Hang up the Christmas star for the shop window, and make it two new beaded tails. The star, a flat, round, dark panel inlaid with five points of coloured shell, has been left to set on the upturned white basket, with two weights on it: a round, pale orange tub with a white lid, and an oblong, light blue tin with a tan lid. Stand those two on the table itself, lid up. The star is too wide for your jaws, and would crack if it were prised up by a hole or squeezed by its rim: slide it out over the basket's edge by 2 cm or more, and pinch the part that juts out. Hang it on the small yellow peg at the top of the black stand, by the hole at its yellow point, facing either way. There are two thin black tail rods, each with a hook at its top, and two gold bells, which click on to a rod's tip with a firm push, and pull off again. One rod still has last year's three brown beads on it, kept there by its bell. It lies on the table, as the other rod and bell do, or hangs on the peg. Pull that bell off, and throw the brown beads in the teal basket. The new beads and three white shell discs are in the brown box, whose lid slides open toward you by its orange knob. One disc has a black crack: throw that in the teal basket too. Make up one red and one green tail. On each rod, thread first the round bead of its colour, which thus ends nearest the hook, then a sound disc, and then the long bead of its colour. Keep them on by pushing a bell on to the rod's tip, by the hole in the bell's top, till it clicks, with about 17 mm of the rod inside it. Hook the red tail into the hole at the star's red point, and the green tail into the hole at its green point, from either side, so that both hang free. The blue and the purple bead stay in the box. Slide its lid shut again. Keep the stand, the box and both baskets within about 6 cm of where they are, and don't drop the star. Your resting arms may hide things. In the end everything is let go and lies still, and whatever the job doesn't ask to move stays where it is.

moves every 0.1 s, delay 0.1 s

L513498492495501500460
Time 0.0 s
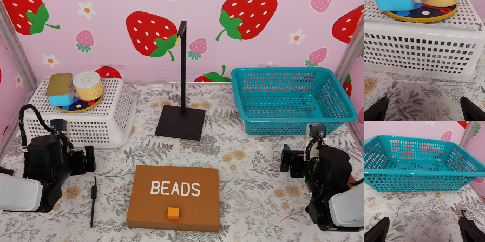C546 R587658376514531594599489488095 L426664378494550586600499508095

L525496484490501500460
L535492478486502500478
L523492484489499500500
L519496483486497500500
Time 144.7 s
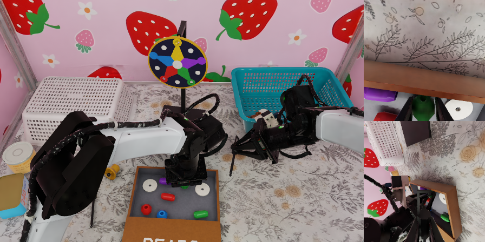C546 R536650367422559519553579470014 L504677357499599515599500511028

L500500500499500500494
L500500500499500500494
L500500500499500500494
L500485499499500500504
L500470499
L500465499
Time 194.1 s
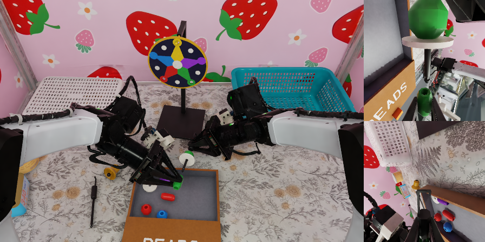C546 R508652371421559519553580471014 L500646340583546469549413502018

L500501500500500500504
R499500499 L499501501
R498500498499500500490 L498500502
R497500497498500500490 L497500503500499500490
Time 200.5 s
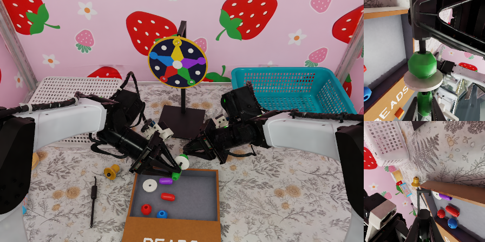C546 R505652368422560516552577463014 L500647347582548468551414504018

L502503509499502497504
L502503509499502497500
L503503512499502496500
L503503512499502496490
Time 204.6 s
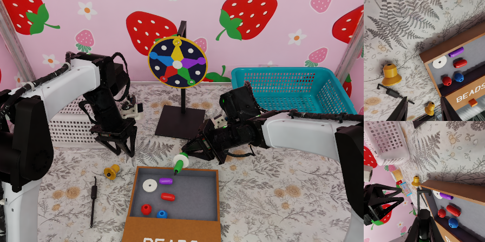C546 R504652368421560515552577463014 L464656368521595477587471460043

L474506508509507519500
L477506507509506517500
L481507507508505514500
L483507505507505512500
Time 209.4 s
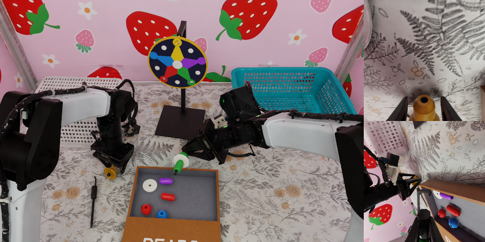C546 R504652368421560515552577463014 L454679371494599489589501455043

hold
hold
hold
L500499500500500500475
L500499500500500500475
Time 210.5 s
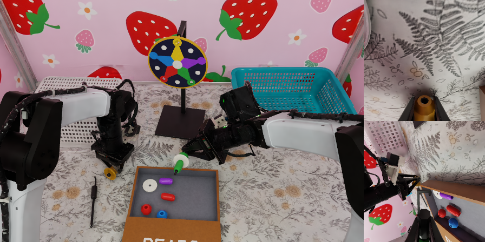C546 R505652368421560515552577463014 L454679371494599489589500455024

R516498513508497499490 L500466500
R510499508506497499490 L504457500501499497500
R501499502503497499490 L507452496500498495500
R498500499501497500490 L515453489499496490500
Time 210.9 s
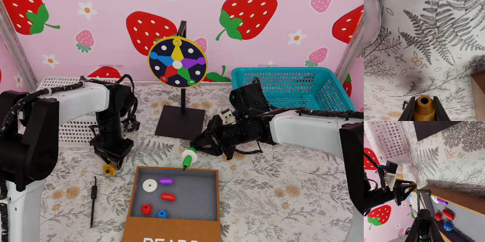C546 R510652372421559519552579469015 L455673370495599487589499455024

R498500499 L522458484498494485500
R498500499 L529466477496492481500
R497500499 L534472474495491478500
R498500500 L537477471493491476500
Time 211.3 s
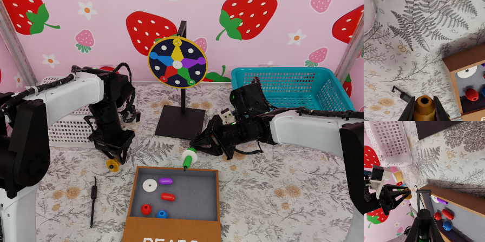C546 R510652372421558518552580470015 L461663367508599485591486460024

L538479471493490475500
L540478474494490474500
L541477477495489474500
R499503500 L543475479496489473500
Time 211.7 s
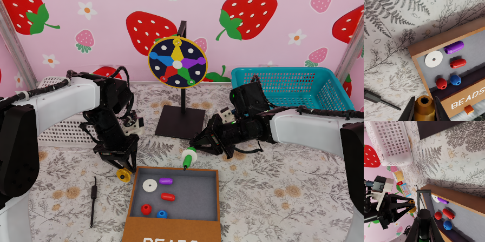C546 R509651372421558518552580471014 L470660356530593478589465471024

R499504499 L543475480496489472500
R499504499 L543475481496489472500
R499504500 L543474482497489471500
R499503500 L544473483497489471500
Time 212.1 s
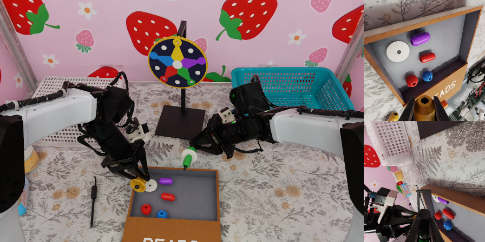C546 R509651372421558518552580471014 L480657348551582475581444483024

L544472484497489470500
L543471487497490471500
L540472491498491473500
L531474498500493478500
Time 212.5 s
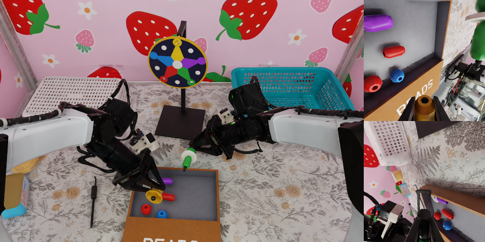C546 R509652372421559517553580470014 L491654339570567476569427496024

L527475503501494480500
L525476506502494481500
L520479505502496484500
L517480509503498487500
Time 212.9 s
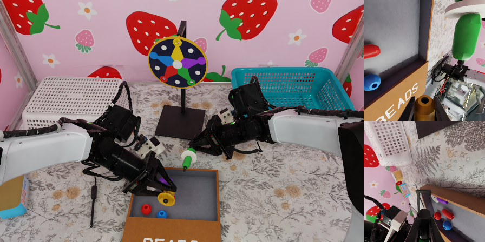C546 R509652372421559517553580470014 L497652337580557479559419504024

L514481514504499489500
L511483514504500491500
L510485514504501492500
L509487515504501493500
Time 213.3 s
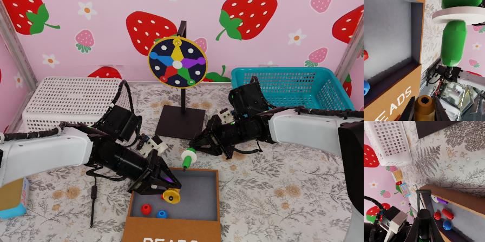C546 R509652372421559517553580470014 L499650338583553481555417506024

L509487517505501493500
L508486518505501493500
L508486516505501493500
L506485513505501493500
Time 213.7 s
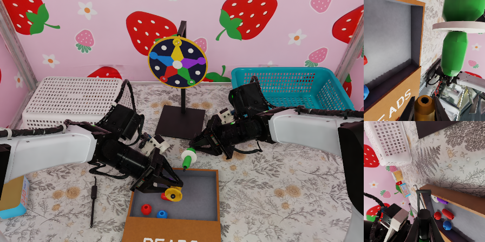C546 R509652372421559517553580470014 L501651340583552481554416507024

L505486511505501493500
L505485511505501494500
L505486511505501494500
L505486511505501494500
L504488509505501495500
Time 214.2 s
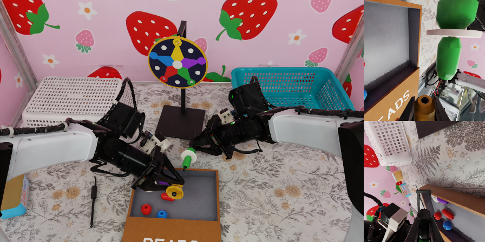C546 R509652372421559517553580470014 L501650341584551481553415506024

L502493506504501496500
L501496502502501498500
hold
hold
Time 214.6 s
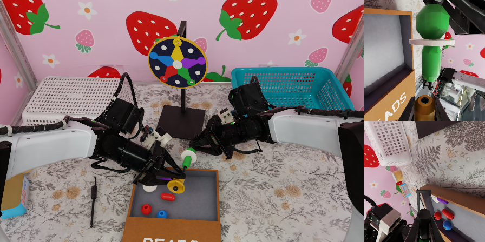C546 R509652372421559517553580470014 L502647343586548482550413503024

hold
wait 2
R498500498 L500501500
R496500496500498500490
R495500496
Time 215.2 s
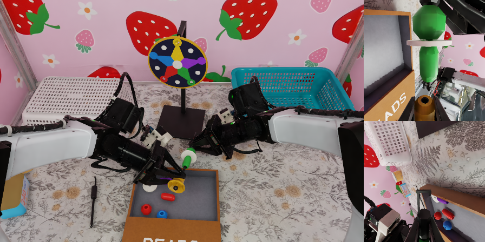C546 R509652371421559517553580470014 L502647343586548482549413502024

R496500496 L499501500
R496500496501498499490
R498501497
R499501498
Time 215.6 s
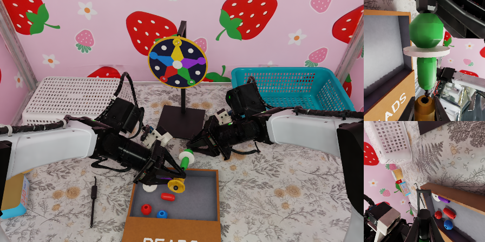C546 R507651370420559516553580471014 L502647343586548482549413502024

hold
hold
hold
R501500500
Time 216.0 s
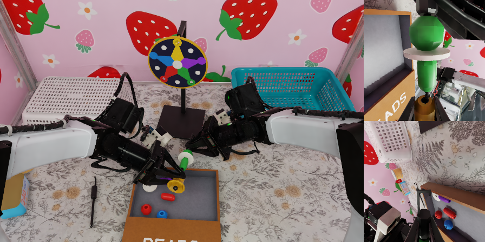C546 R507651370420559515553580472014 L502647343586548482550413503024

R502500501502499499490
R502501501
R502502500
R502502500
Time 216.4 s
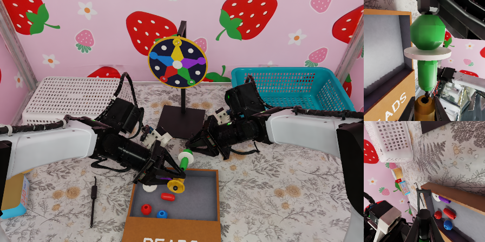C546 R507651370420558516554580474014 L502647343586548482550413503024

R502502500
R502502500
R502502500
R502501500
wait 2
R500500501501500500490 L500501501
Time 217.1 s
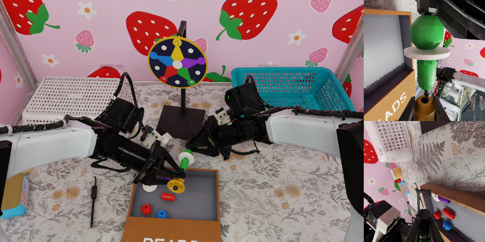C546 R507651370421559515554580474014 L502647343586548482550413503024

hold
hold
hold
hold
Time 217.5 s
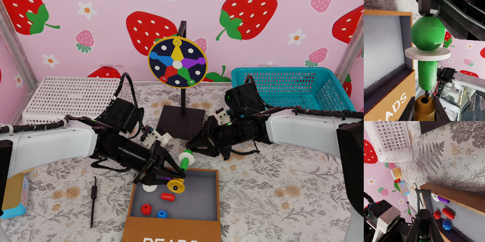C546 R507651370421559516554580474014 L502648343586548482550413503024

hold
R498500499
R497500497500499500490
R496500497
R496501496
R495501495500498500490
R495500495 L499500501
R495500495 L499500502
R495500495 L498500502
R494500494499498500490 L498501501499499500500
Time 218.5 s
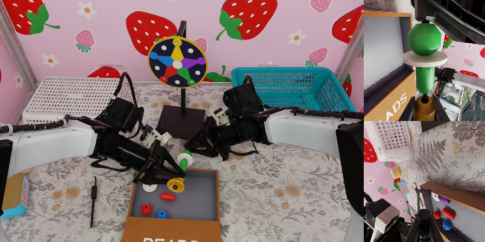C546 R506651370421559515555580475014 L502647344586548482550413502024

R494500494 L498501501
R495500495
R496500495
R497500496
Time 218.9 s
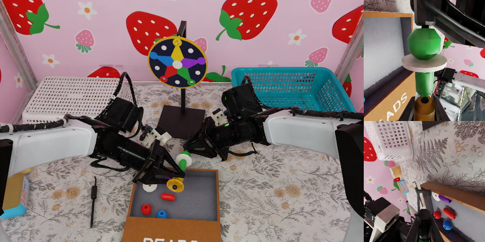C546 R505651369421559515555580476014 L501648344586549482550413503024

R497500496
R497500496
R497500496
R498501496
R500501497
R501501498
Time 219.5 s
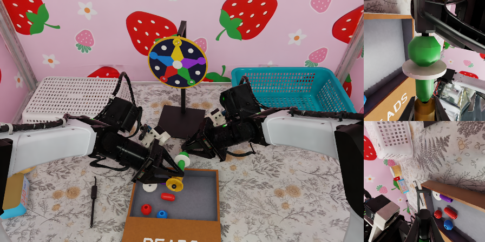C546 R504651369421559514555580476014 L501648344586549483550413503024

R501501498
R501501498
R501501498
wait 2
R500501497498499500490 L501500501502500500500
R499501494498498501490 L502500504503499500500
R499501495 L502501507504498500500
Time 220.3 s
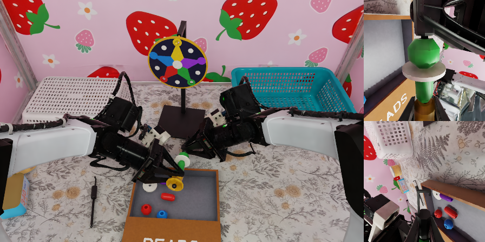C546 R504651368420559513555580476014 L501648345586548483550413503024

R499501495 L502501510506498500500
R499501495 L502501510506498500500
R499501494 L502501509506498500500
R498501494 L501501508505498500500
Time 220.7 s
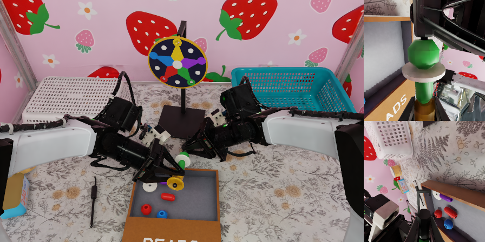C546 R504651368420559514555580475014 L501648345586548484549413503024

R498501494 L501501508505498500500
R498501494 L501501507505499500500
R498501495 L501501507505499501500
R499502497 L500502505504499501500
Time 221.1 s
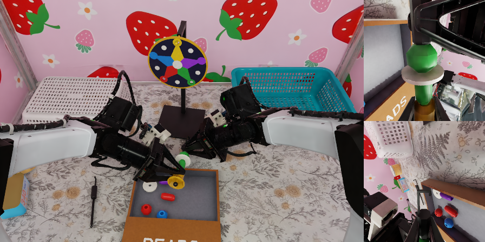C546 R504651368420559512555580475014 L502648346587548485548413502024

R499502497 L500502505504499501500
R499502497 L500502505503499501500
R499502497 L500501505503499501500
R499502497 L500501505503499501500
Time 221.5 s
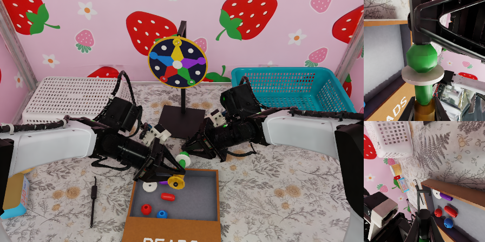C546 R504651368420559513555580476014 L502648346587547485548412502024

R499502497 L500501504503499501500
R499502497 L500501504
R499502496 L500500504
R499501496 L499500503
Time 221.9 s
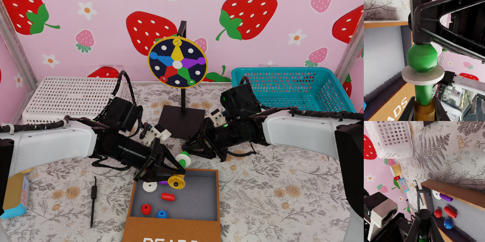C546 R504651368420559513555580476014 L502648346586548486549413501024

R499501496 L500500503
R499501496 L500499502
R499501496 L500499502
R499501496 L500499502
R499501496 L500499502
R499501496 L500499502
R499501496 L500499502
R499501496 L500499502
R499501496 L500499502
R500501498498500500490 L500499499500501500500
R501501500499501499490 L501499496499501499500
L501499495
R502501502 L501499496
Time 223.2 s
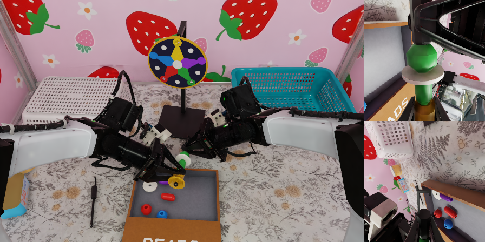C546 R504651368420559513555580476015 L502648346586548486549413501024

R503500504500502499490 L500499496
R503500504 L500499497
R502499505 L500499497
R502500504 L500499496
R502499504 L500499497
R502499504 L500499497
R502499504 L500499497
R502499504 L500499497
R502499504 L500499497
R502499504 L500499497
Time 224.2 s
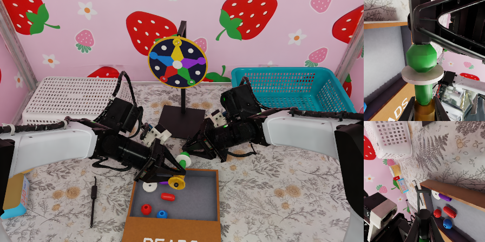C546 R505652368420559513555580476014 L502648346586548486549413501024

R502499505 L500499497
R502499505 L500499498
R501498505 L500499498
R501498505 L500499498
R501498505 L499499498499501500516
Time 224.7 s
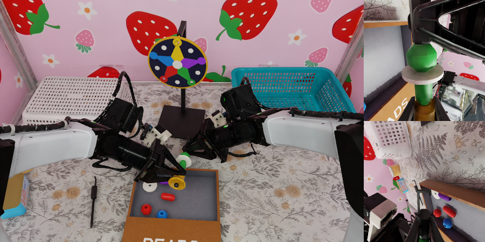C546 R505652368421559513555579475014 L502648346586548486549413501024

R501498505 L499499498499501500516
R501498505 L499499497498501500511
R500496508504501501490 L499499495497501500500
R499496508504501501490 L499499495497501500500
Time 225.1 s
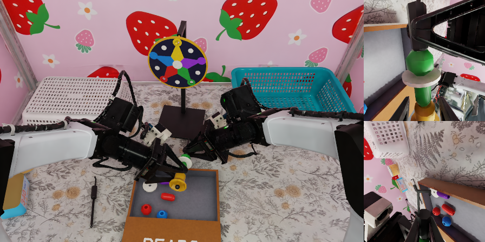C546 R505652367421560511556578473014 L502648347586548487549413500039

R500496508504501501490 L499499495497501500500
R499496508504501501490 L489493498
R500497507504501501490 L480488501
R499497505503501500490 L472485502499501501500
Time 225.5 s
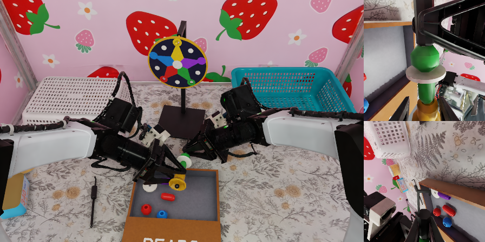C546 R505652368421559512555579474014 L500649347586549486550413502039

R500499504 L471485500500501503500
R501500502 L470494493499501509500
R501500502 L468503490498500515500
R509495506508499499490 L464512489498499521500
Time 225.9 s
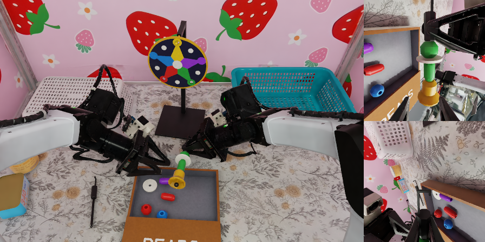C546 R505651368420559514555580475014 L491644349584553489554416501039

R516488510516497500490 L461517491499498525500
R523482512523496500490 L459520491499497527500
R527478512528495500490 L458521492499497528500
R525475508530494500490 L457521492499496528500
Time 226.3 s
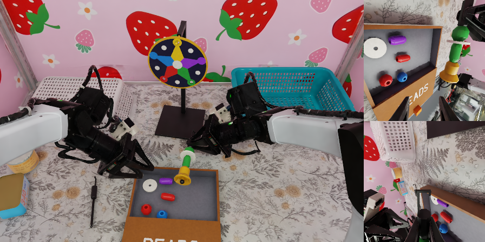C546 R509650372420557520556582486014 L480648347572569492570428502039

R522474508531493500490 L457520493499496529500
R519477508530492501490 L456520494499496529500
R516479507530492501490 L455520493499495530500
R512481506530491501490 L454520494499495530500
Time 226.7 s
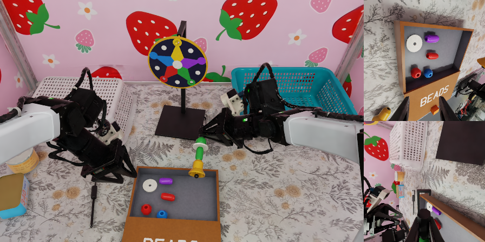C546 R516644377420551532556582511014 L469652346552585496585448505039

R508480505531491501490 L453520493499495530500
R504479505531491502490 L451521492498494530500
R502479506532491502490 L450523490497493531500
R500480506532491502490 L449524488497493531500
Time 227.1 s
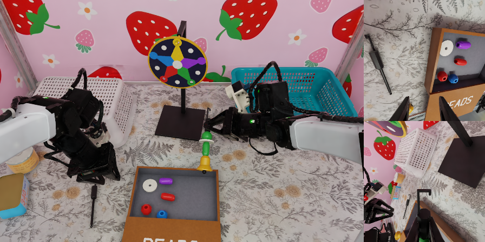C546 R519642381418542539556575535014 L457656347530596502595470506039

R499481507532491502490 L449523487497493531500
R497487507531492501490 L461518489497494523500
R496493508530492501490 L474512491497495516500
R492498507529492500490 L484508492497496510500
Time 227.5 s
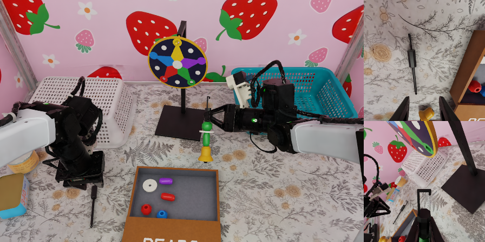C546 R518636385415529544552562560014 L447660346508600503599492510039

R489499506529492501490 L489507492496497507500
R485498506530492501490 L491507491496497506500
R483498505530493501490 L492506491496497505500
R479499505530493501490 L494506491496498504500
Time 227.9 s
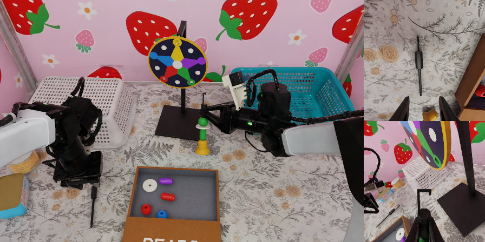C546 R516637390412517545548544576014 L445661346503600504599496512039

R475496506531493501490 L496505493497499503500
R474493508532493502490 L498503496
R475489510532494502490 L500502498
R481488510528495502490 L501501499
